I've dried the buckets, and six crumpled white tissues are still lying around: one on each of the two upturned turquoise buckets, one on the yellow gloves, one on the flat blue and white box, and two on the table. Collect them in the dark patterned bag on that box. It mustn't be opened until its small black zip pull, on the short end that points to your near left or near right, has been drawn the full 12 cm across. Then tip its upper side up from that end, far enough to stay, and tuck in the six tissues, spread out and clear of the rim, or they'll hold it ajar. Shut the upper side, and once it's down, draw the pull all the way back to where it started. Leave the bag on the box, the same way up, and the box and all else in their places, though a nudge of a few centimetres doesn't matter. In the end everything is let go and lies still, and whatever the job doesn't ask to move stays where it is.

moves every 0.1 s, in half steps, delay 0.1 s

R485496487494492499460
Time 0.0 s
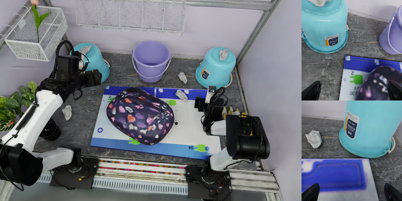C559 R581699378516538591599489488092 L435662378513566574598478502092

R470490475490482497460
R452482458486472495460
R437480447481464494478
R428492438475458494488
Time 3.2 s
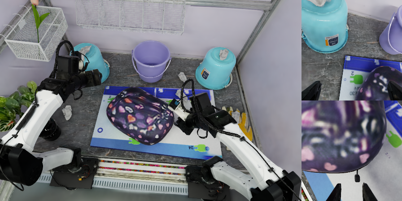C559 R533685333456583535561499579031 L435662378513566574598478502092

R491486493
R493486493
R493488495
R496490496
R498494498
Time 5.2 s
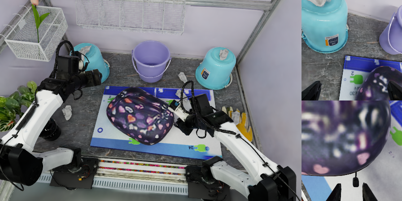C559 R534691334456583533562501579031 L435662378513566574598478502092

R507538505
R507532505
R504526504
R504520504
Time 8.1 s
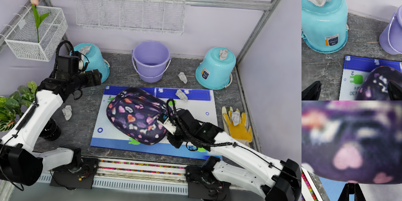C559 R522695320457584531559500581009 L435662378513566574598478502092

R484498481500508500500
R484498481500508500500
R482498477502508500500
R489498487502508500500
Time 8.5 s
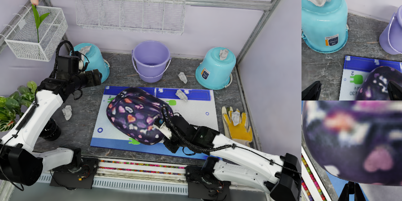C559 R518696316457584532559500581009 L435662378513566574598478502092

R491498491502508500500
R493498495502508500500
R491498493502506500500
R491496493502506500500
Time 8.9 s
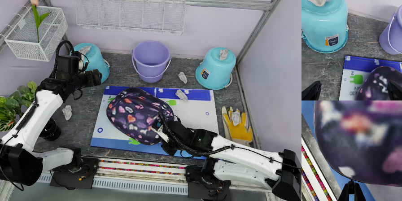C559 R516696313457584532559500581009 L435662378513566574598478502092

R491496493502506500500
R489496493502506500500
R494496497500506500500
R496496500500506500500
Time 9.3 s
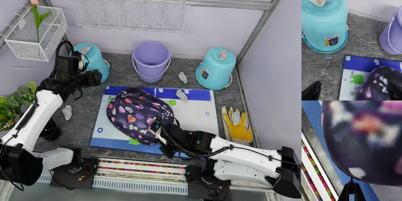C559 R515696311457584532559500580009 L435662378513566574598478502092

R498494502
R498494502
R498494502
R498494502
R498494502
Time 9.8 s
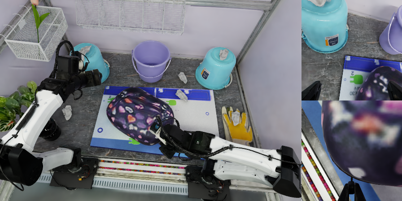C559 R515696311457584533560500580009 L435662378513566574598478502092

R500496502
R500496502
R502496502
hold
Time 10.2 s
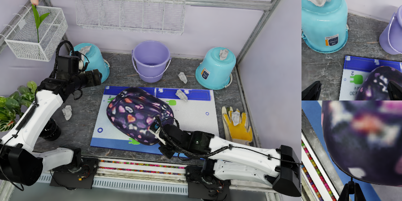C559 R514696311457584533561500580009 L435662378513566574598478502092

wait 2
R500496500500502500525 L495498510498500502472
R500496500500502500525 L490496523496502504472
R502476498500502502514 L485490535495502508484
R504456498500504504500 L484480544497504510500
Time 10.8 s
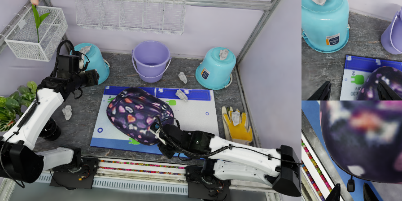C559 R515695311459585532562501578033 L434663380512568572598480503065

R506458497495516510500 L482476546497508510500
R510472497489528515500 L480478548497508512500
R518494498481536516500 L480482548495510512500
R520502498477542516500 L484484548495512512500
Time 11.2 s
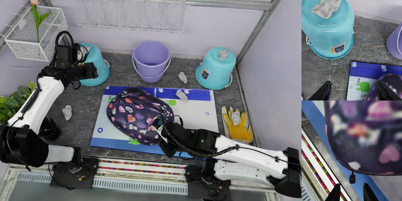C559 R515689310456584532568508573033 L430661388508570571599485504064

R520502502477544518500 L482484546495514512500
R520504502476544520500 L482484546495514510500
R520506504476546520500 L482484546495514510500
R522510504474544518500 L484486546495514510500
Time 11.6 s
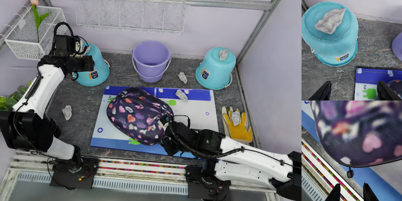C559 R518687311455583534581522555033 L426659397507572569600490501064

R522514502473544516500 L484488546495514510500
R522516502471544517500 L482488546495516510500
R522516500471544517500 L482488546497516510500
R522516502471544517500 L482490546497516510500
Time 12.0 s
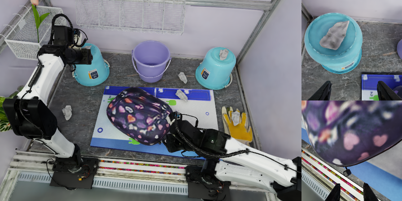C559 R521686312454582534588536531033 L423657406506574567600495497064

R520516502473544516500 L484492546497516510500
R520516504473544516500 L484490546499516510500
R518518504473542516500 L482492546499516508500
R519518506473544516500 L482492546499516508500
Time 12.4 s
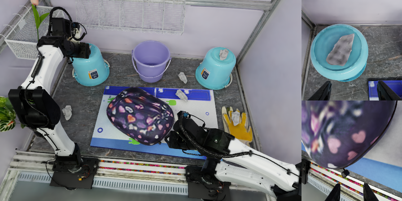C559 R523686313454582535588548504033 L419656414505574567600501492064

R515520507473542516500 L482492546501516508500
R513520507475538516500 L486494541501516508500
R510518505481530512500 L491498529499514506500
R508518503485524509500 L492498525500512504500
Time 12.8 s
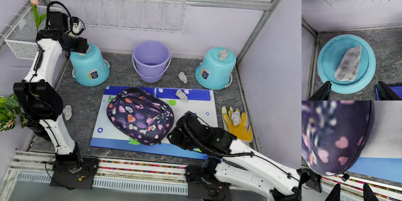C559 R526686314454582535581554479033 L416655422505574568599505487064

R506516503487520507500 L494498521500510502500
R507518505489518507500 L494498519500510502500
R507518505488516505500 L496498518500510502500
R504516504490514505500 L496500518500510502500
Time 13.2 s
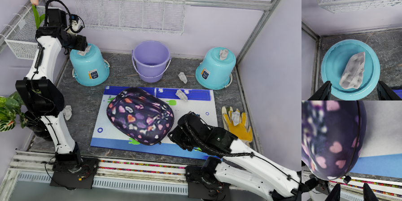C559 R526686315454582535575557466033 L414654425506573568598507484064

R504516502492510503500 L499500512498508500500
R505514508491518507500 L501502508498506500500
R507516511485528511500 L502502502
R507514511487524509500
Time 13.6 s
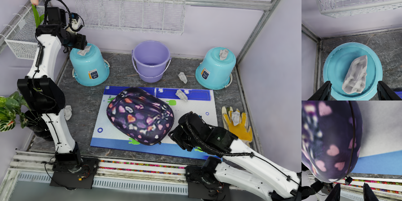C559 R527686316454582535570557457033 L413654427506573568598509482064

R503514506493514507500
R498514502
R498514502
R498514502 L500504502
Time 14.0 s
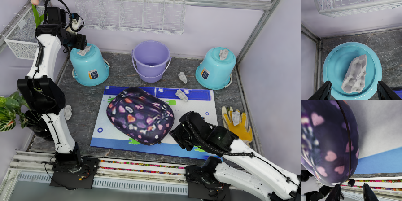C559 R528686317455582535563558448033 L414654427507573568598509481064

R498514502
R498510502
R498504504
R498500504
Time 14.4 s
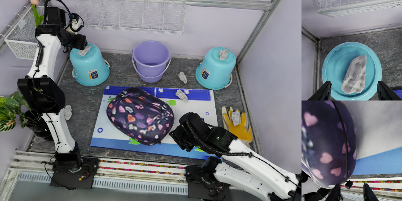C559 R528688317455582535563557448033 L414654427508574567598508480064

hold
hold
hold
hold
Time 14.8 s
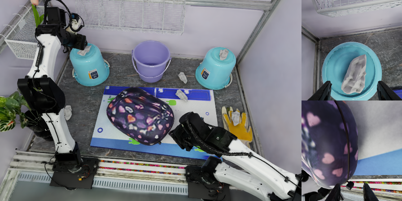C559 R527688317454581535563558449033 L414654427508574567598508480064

R502510502
R502520504500498500500
R500532504
R497536506
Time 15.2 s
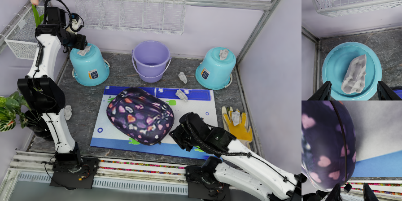C559 R528690317455582535564557448033 L414654427508574567598508480064

R493532507
R489528509505498506500
R485518513507498507500
R481510516507498507500
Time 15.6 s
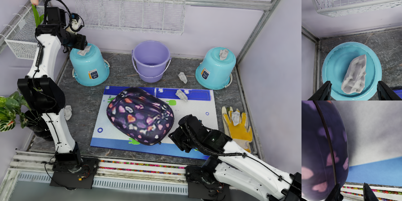C559 R528697318455582535564557449033 L414654427508574567598508480064

R479498518505500508500
R479492518505500506500
R483490514505500506500
R485486511505500508500
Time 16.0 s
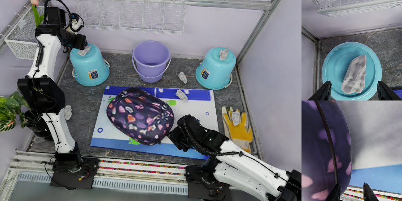C559 R526698320452580536563560451033 L414654427508574567598508480064

R487482511507500509500
R487484511507500511500
R485480513509500513500
R483476516511500515500
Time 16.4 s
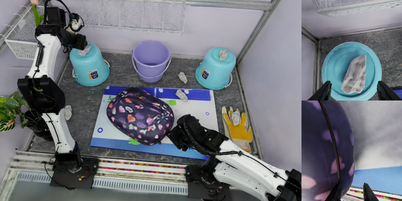C559 R525698320451579537562561451033 L414654427508574567598508480064

R479470516514500517500
R478466520516500519500
R478462520516500519500
R476460520516500521500
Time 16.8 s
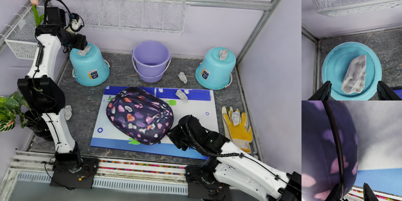C559 R524696321448575539559566453033 L414654427508574567598508480064

R476458520518502521500
R476456520518502523500
R476452522518502523500
R476450522516502525500
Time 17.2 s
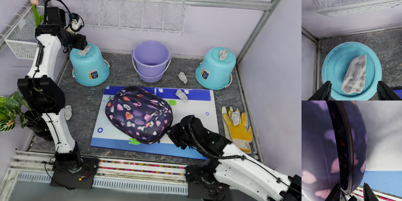C559 R522693323443569544555572458033 L414654427508574567598508480064

R474446522518500524500
R474444520518500524500
R472440523518500526500
R472438523518502526500
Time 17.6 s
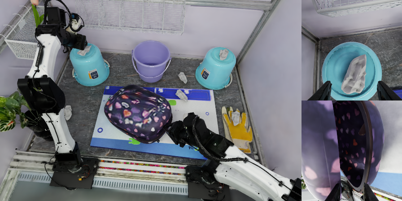C559 R520687325437560549548580464033 L414654427508574567598508480064

R470434525519502528500
R468432527519502528500
R464426529521502530500
R463424531521500530500
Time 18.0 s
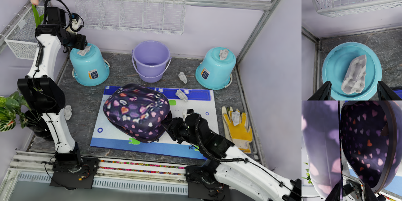C559 R517680328432549554539587470033 L414654427508573567598508480064

R457418536521500530500
R453410538521502532500
R449400541521502532500
R446386545521502530500
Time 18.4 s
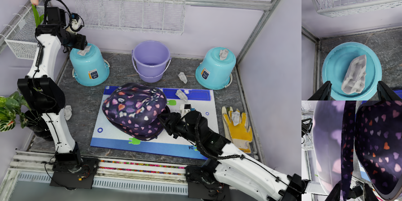C559 R512673333427538557530593477033 L414654427508573567598508480064

R455398534518500526500
R457398534516502523500
R457404534512502519500
R455402536510502517500
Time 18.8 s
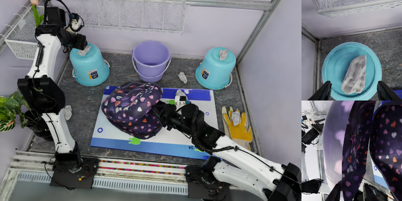C559 R505663338425528559523596483033 L414654427508573567598508480064

R451400540510502517500
R451406540507504513500
R449406541507504513500
R448410543507504511500
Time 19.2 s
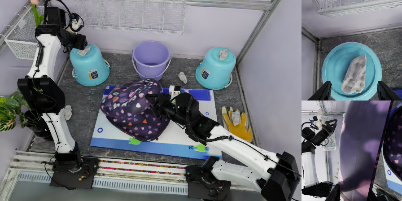C559 R498652345424523560519597486033 L414654427508573567598508480064

R448416545505504510500
R455430538503504508500
R453438540501504506500
R451442540
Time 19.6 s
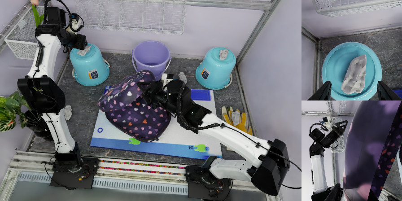C559 R490642352423520561516598488033 L414654427508574567598508480064

R442442549
R438446550
R438454552
R436458550
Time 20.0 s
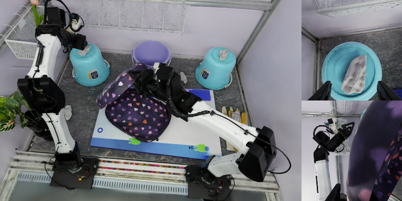C559 R481634360424519562515598489033 L414654427508574567598508480064

R434464552
R434466552
R432472552
R432478552
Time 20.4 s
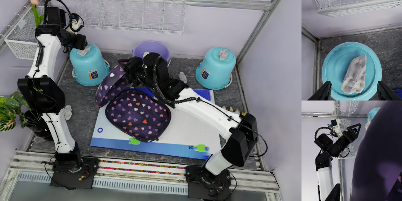C559 R471630369424519562515598489033 L414654427508574567598508480064

R445482541
R460488528
R496488496 L500512496
R520486474 L499526490
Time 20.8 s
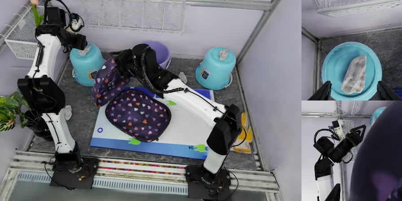C559 R464628375424519562515598489033 L414655427508574567598508480064

R538482458 L499538494
R550474451 L500518500508500499500
R548460454503502506500 L501486510516500501500
R533464467503502506500 L501462510518500500500
